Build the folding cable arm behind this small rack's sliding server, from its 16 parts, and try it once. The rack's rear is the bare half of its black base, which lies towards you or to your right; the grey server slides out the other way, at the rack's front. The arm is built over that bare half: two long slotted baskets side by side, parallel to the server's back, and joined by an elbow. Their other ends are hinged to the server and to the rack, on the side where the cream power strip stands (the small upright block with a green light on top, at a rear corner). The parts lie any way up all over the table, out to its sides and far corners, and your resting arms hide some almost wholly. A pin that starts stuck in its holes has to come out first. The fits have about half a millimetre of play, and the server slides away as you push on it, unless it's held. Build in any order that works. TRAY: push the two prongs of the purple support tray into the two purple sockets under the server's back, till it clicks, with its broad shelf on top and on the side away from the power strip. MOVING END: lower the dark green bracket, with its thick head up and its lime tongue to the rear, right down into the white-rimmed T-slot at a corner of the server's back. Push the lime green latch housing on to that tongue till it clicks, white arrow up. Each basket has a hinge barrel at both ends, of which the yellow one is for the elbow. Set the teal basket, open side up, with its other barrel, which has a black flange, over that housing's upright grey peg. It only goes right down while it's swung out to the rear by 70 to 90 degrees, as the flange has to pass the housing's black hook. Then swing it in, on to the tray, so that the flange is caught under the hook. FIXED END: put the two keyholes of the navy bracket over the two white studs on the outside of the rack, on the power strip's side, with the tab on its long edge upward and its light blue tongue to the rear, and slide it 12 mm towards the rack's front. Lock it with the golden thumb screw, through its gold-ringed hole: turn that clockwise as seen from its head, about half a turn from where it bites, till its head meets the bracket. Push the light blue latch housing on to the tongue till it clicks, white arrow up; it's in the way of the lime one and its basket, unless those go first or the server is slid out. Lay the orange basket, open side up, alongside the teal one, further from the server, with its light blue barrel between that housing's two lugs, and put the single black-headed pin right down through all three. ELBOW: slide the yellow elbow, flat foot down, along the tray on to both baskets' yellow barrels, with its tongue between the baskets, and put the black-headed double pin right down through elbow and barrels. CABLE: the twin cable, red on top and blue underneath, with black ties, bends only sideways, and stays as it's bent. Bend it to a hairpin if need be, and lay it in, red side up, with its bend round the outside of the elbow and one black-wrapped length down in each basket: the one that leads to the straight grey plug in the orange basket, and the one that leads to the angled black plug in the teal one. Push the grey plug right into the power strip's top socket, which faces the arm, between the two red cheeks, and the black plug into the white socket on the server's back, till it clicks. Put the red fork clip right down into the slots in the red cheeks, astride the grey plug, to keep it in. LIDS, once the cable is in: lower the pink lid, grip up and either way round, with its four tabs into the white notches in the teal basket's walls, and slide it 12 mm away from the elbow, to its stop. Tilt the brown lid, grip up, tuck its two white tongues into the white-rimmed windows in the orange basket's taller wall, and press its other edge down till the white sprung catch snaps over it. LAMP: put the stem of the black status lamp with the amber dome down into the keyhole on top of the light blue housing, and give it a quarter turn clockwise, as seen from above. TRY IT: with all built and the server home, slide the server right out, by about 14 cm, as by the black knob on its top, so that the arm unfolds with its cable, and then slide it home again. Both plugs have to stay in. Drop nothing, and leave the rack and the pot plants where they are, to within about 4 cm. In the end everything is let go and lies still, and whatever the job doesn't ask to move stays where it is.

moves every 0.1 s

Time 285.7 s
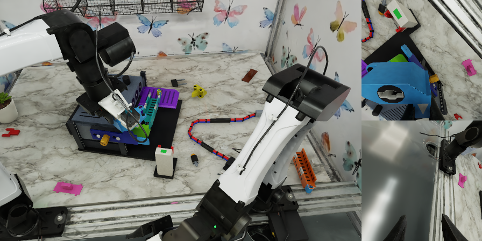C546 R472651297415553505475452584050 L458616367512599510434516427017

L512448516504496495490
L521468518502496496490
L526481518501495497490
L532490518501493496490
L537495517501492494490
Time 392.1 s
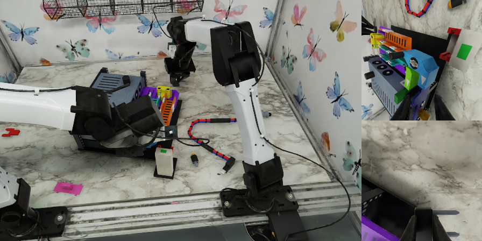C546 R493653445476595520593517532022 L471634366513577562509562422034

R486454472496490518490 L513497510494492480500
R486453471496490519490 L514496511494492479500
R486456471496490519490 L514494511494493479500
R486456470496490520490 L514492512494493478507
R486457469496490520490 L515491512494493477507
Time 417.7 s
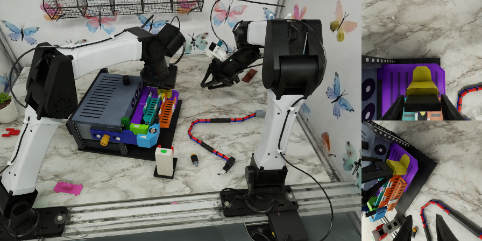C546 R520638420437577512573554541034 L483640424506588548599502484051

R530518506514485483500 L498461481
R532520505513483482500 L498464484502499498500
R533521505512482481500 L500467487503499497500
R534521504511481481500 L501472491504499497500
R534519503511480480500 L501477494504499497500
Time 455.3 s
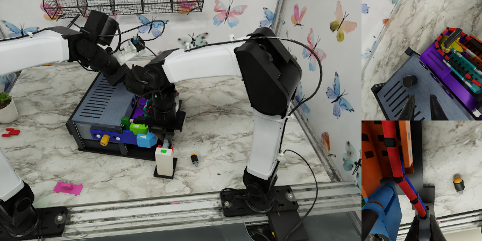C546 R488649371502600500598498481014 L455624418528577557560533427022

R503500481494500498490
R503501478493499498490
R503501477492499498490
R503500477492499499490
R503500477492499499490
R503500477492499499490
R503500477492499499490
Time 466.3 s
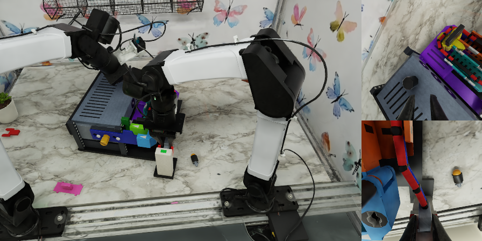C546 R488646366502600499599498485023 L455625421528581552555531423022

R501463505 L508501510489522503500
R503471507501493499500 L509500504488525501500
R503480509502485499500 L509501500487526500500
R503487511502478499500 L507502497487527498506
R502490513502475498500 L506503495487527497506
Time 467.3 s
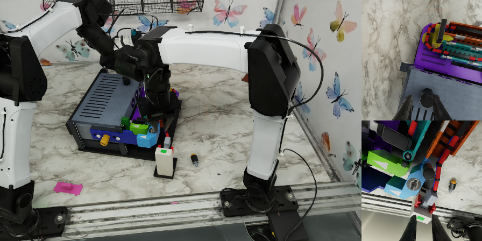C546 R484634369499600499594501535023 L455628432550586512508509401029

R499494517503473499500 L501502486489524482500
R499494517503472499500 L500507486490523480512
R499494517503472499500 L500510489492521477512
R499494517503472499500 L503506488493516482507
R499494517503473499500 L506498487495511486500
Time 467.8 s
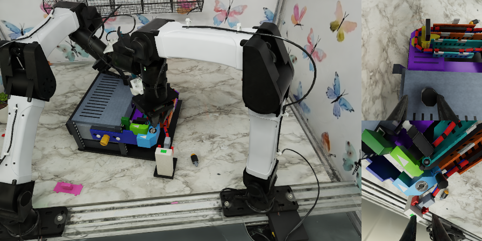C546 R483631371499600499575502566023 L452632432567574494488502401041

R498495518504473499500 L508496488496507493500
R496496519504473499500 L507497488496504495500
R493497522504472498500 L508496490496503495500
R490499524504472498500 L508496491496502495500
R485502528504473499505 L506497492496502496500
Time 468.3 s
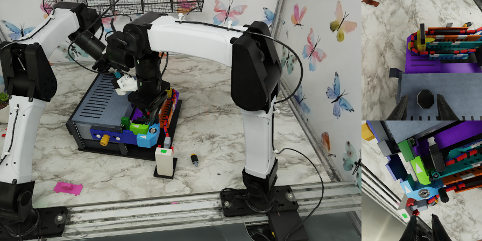C546 R478629375497600499547502588024 L453631430569571490484501401041

R484504529503476498505 L504499495497501498500
R486505527503481498500 L502500498
R489506524503485498500
R493507521503488498500
R494506520503491498500
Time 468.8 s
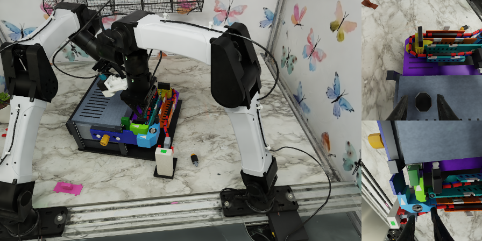C546 R472631381497600499524501597027 L454631430570570488484499401041

R495506520504493499500
R497506519504495498500
R497505519504496498500
R496505520504497499500
R497505519503497499500
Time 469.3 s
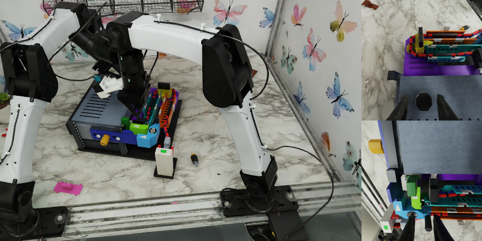C546 R468632384497600500515501599027 L454631430570570488484500401041

R499505518503498498500
R500504516503500499500
R502504514503501498500
R503503513503502498500
R503503513503502498500
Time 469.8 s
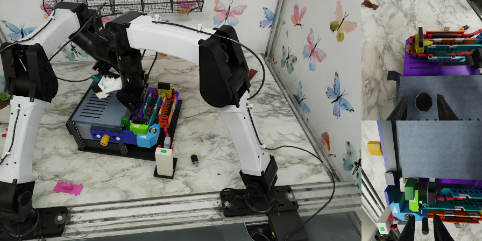C546 R467633385497600500512501599027 L454631430570570488484500401041

R503503513503503498500
R504503513503503498500
R504503511502503499500
R502502508
R500500504
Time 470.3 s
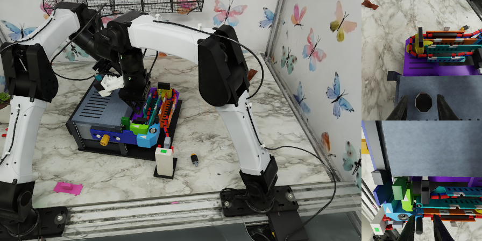C546 R469633388499600502514499599027 L454631430570570488484500401041

R498500501
R498500500
R498500500
hold
hold
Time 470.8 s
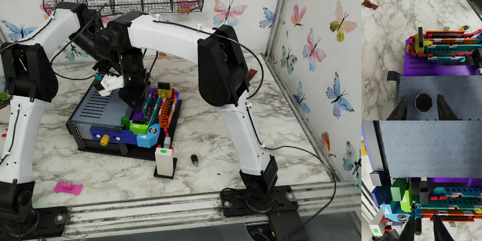C546 R468633388498600502514498599027 L454631430570570488484500401041

hold
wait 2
R501509499500500499500 L500505499
R501517500499499498500 L500509499
R502517500 L500509499
R501517500 L500505500
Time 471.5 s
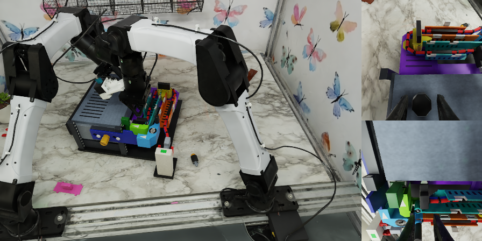C546 R468637388499600502515498599027 L453635429570570486484497401041

R501518500 L501502501503500499500
R501517500 L500502499
R501514500 L500499499503500499500
R500511501 L500495500504500499500
R501512500 L500498500504500499500
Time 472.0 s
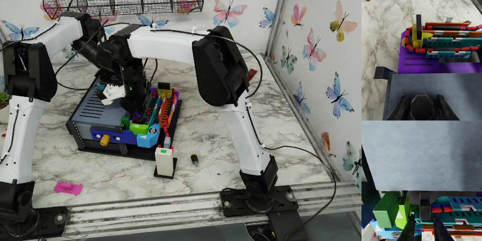C546 R468642388500600501515499599027 L453639429570570486484497401041

R501509500 L500498500503500499500
R501509500
R501509500
R502510499 L500498499
R502507499 L499498499
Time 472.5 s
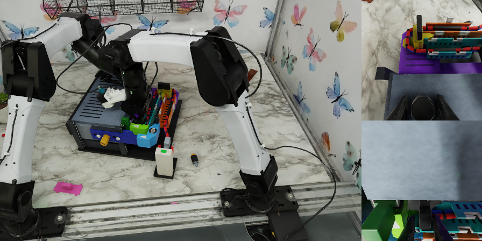C546 R468645388499600502515499599027 L454639429571570487484498401041

R502504499 L499498499
R502503499 L499498499
R502502499 L499498499
R503502499 L499498499
R503502498 L499498499
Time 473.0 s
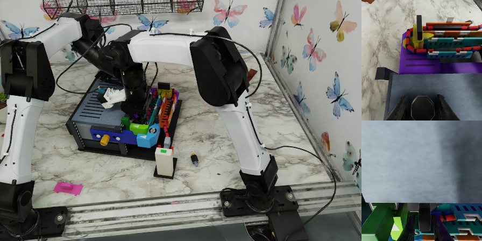C546 R468645388499600502515498599027 L454639429571570488484499401041

R503502498 L499498499
R502501499 L499498499
L499498499
L499498499
L500498499
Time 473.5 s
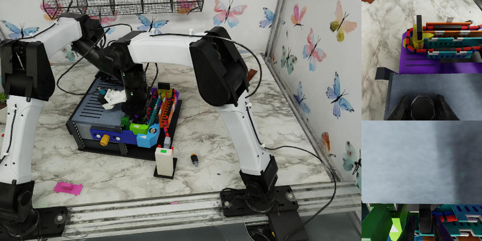C546 R468646388500600502514498599027 L454639429571570488484499401041

hold
hold
hold
hold
R501500499500500500473 L501498500501500500460
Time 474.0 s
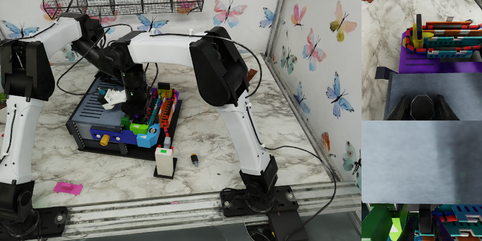C546 R469646388500600502514498599021 L453639429570570488484499401032

R501500499500500500473 L500498500500500500460
R501500499500501500486 L501498500500500500478
R500499500500501500486 L501498501500500500477
R500499500500501500486 L501498501500500500477
L501498501
L501498501
L501498501
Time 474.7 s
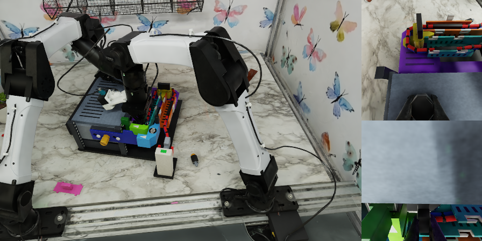C546 R469646388500600502514498599015 L453639429569571488483500401024

L501498501
L501498501
L501498501
L501498501
L501498501
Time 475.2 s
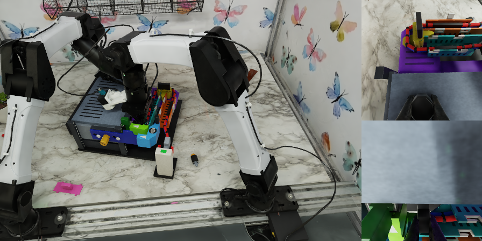C546 R469646388500600502514498599015 L453639429568572488483500401024

L501498501
L502498500
L502498500
L502498500
L502498500
R498499501500501500490 L506498498500501497490
R495499501500503501490 L508497497500501497490
R495499501 L508497497500501497490
R496500501 L506498497500501497490
R496500502 L506498497499501497490
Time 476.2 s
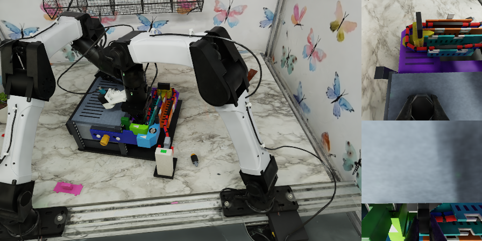C546 R469646388500600502517498599015 L453639429568572488483500401024

R494500502 L506498497499501497490
R492500502 L506497497499501497490
R491501502 L506497498500501497490
R491502502 L506498498
R491502501 L506498498
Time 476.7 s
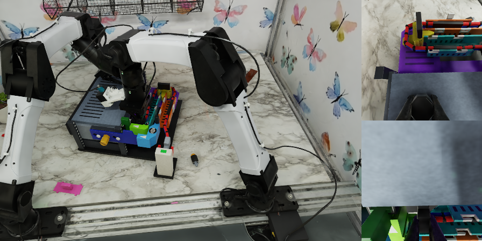C546 R467645389499600502518498598015 L453639429568572488483500401024

R490502501 L505498497
R492502500 L505498497
R493502499 L505498497
R493502499 L505498497
R493501499 L505498497
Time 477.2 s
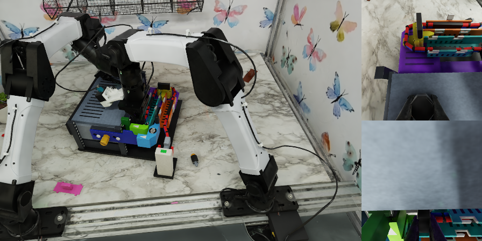C546 R467646389500600502518498598015 L453639429569571488483499401024

R493502499 L504498497
R493501499 L504498497
R493501499 L504498497
R493501500 L504498497
R493500500 L504498497
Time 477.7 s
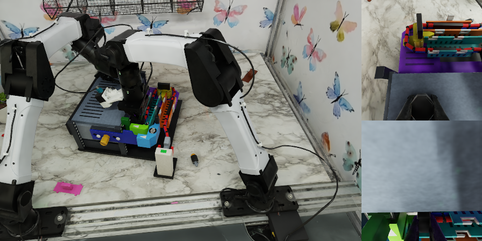C546 R467646389502600501518498598015 L453639429569571488484499401024

R493500500 L504498497
R494500500 L504498497
R495500499 L504498497
R495500499 L504498497
R495500499 L504498497
R496500499 L504498497
R496500500 L504498497
R496500500 L504498497
R496500500 L504498497
R496500500 L504498497
R496500500 L504498497
R496500500 L504498497
R496499499 L504498497
R496499498 L504498497
R494499498 L504498497
R492499498 L504498497
R490499499 L504498497
R488498500 L504498497
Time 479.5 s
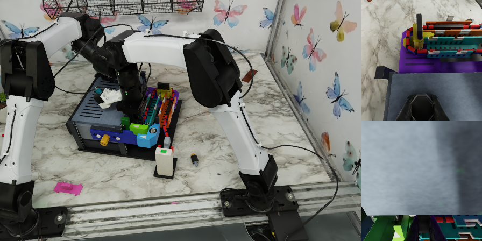C546 R465646388501600501518499598015 L453639429570571488484499401024

R491498502 L504498497
R494499502 L504498497
R496499501 L504498497
R499499501 L503498498
L503498498
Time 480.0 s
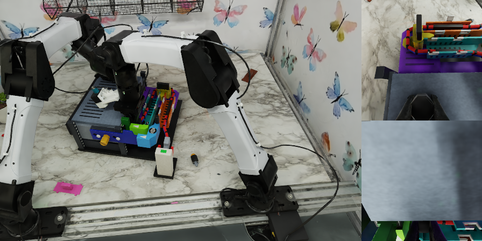C546 R464646389500600501518499598015 L453639429570571488484499401024

L503498498
L504498498
L503498498
L503498498
L504498498
L504498498
L503498498
L503498498
R497499501501500501490 L504499498
R494499501501500502490 L503498498
R494499501 L503498498
R491498502501500504490 L503498498
R488498502502499506490 L503498498
R488498502502499506490 L503498498
R488498502502500506490 L504498498
R488498502502500506490 L504498498
R488498502502500505490 L503498498
R488498502502499505490 L503498498
R488498502502499506490 L503498498
R488498502502499505490 L503498498
R488498502502500505490 L504498498
R488498502502500505490 L504498498
R488498502502500505490 L504498498
R488498502502499505490 L503498498
R488498502502499505490 L503499498
R488498502502499505490 L503499498
R488498502502500505490 L504498498
R491499501501500504490 L503498498
R495499501501500503490 L503498498
R494499500 L503498498
R497500500500500501490 L503498498
R500500499500500500490 L504498498
R500500499 L504498498
R503501498500500499490 L503498498
R506501498499500497490 L503498498
R507501498499500497490 L503498498
R506501498 L504498498
R506501497 L504498498
R506501498 L503498498
R506501498 L503498498
R506501498 L503498498
R506501498 L504498498
R506501498 L504498498
R506501498 L503498498
R506501498 L503498498
R506501498 L503498498
R506501498 L504498498
R506501498 L504498498
R506501498 L503498498
R503501498500500499490 L502500499
R499500500 L500501500
R499500500500500500514 L500501500500500500514
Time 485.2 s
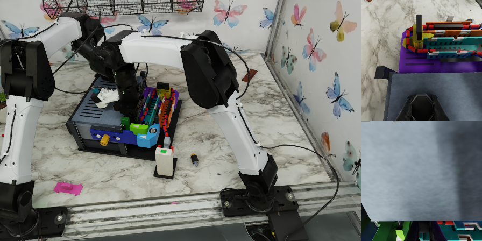C546 R463646389501600501518499598015 L453639429570571488484499401024

R499500500500500500507 L500500500500500500513
R499500500500500500505 L500501500500500500511
R504502500 L486509505502498507500
R507503501 L473514512503495512500
R507503502 L467516514504494514500
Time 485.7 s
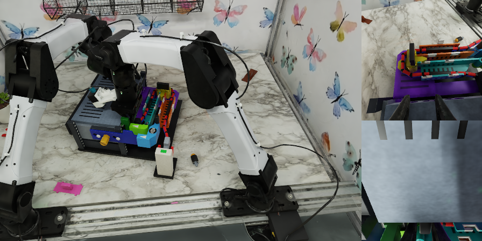C546 R461645388498600502517498599022 L462635425578560482479498402036

R507503501 L469516514504495514500
R507503501 L473516512504496514500
R507503501 L481517508503498514500
R506503501 L488515504503499513500
R506502501 L492513502502500511500
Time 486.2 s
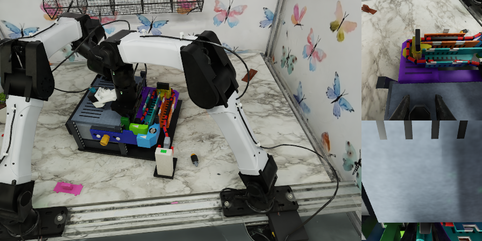C546 R461645388498600502517498599022 L456637428575565486483499401036

R506502501 L493510502502500509500
R506502501 L495507502502500506500
R506502500 L496505502501500504500
R505502500 L498503501
R503502500
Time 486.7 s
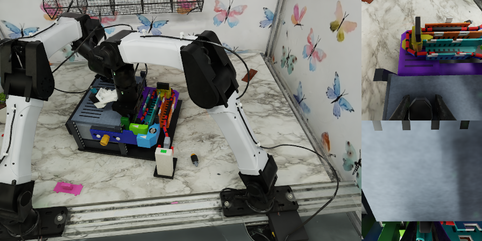C546 R463646388500600501517499599021 L454639429570570488483499401036

R502501501
hold
R499501502
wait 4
R499499502
hold
hold
R500488501 L495495501
R501477502501501500500 L489490503
R501466502 L484488503
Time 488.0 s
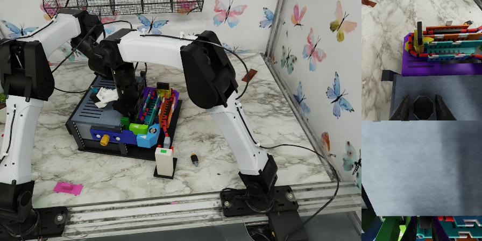C546 R463643388501600501517499598021 L454634430570570490483504402036

R501459502501502499500 L479493503
R504471499 L476504500491494505500
R506485497499501497500 L476510497486488509500
R508496496498500497500 L477511494484483513500
R505498498 L476508496484480515500
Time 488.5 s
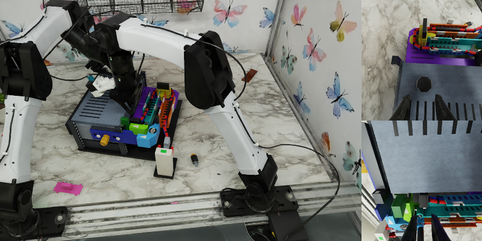C546 R463635389501600501519499598021 L447631431567574492492496400036

R502497500 L473503497485477516500
R501497500 L471496498488476516500
R500497500 L469490498490475516500
R500497500 L469489497491474516500
R499497501 L469491497491474516500
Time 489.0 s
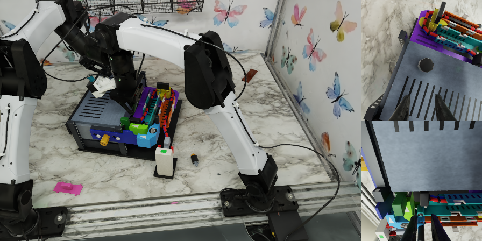C546 R464635388502600500519499598021 L439629430555583498521484404036

R499497501 L469494497491473515500
R499497501 L468494498491472515500
R499498500 L467494498492472514500
R499498500 L467491498494472513500
R499498500 L467489497496471513500
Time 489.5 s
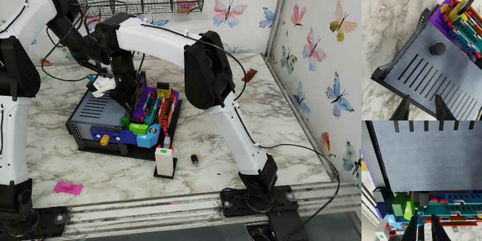C546 R464635388502600500519499598021 L430626429542591504551480416036

L467489496497471512500
R499498501 L467489498499470511500
L467491500501470511500
L467493502501470510500
L467494503502470510500
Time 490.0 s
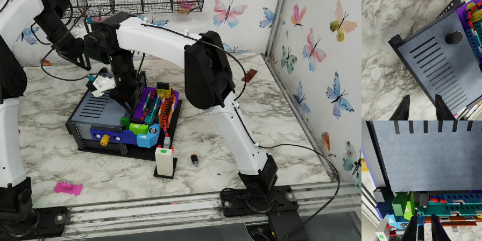C546 R463635388502600501519499598021 L421621426529595512577484438036

L467494505502470510500
L474497505502477509500
L475498505503479508500
L476500503502480508500
L476500503502480508500
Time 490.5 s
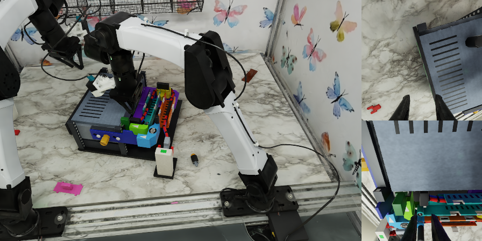C546 R463635388502600501519499598021 L414621425518597517591490460036

L479497505503485507500
L481498504503486506500
L481499503503487506500
L480499502503486506500
L479499503504485507500
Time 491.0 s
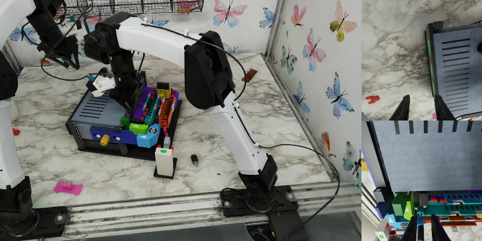C546 R463635388501600501519499598021 L411621425511598519596494473036

L480499504504486507500
L483499504503490506500
L486498505503493505500
L488498504503495504500
L489498504503496504500
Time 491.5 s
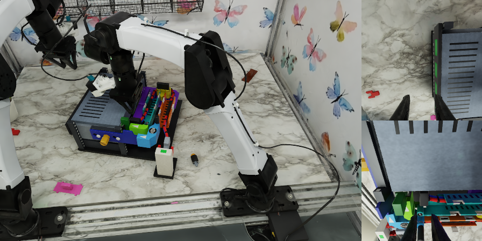C546 R463635388501600501519499598021 L409621425507598520598497480036

L489498504503497504500
L489498504503497504500
L491498503503497503500
L494499502502498502500
L498499501
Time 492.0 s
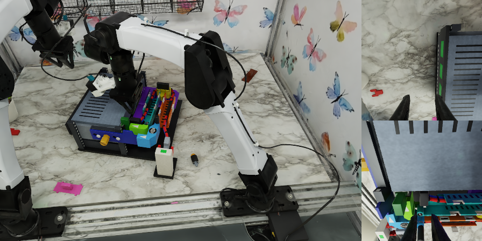C546 R463635388501600501519499598021 L406620426504597522599500483036

hold
hold
L494503499500493502500
L486505499500485504500
L480507498500478505500
